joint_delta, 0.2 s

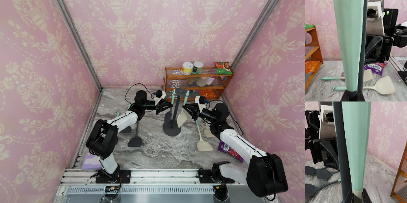R joints 9 68 37 32 -51 -1, 319 -119 283, 49 87 0, 87 -49 1, 11. L joints -28 99 64 33 60 1, 330 -38 278, 2 -100 -2, -100 -2 2, 11. Camera -125 67 877, 63 0 -78, 0 -100 -1

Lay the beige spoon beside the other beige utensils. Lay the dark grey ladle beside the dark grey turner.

R440468503476441503489 L543467493480542501489
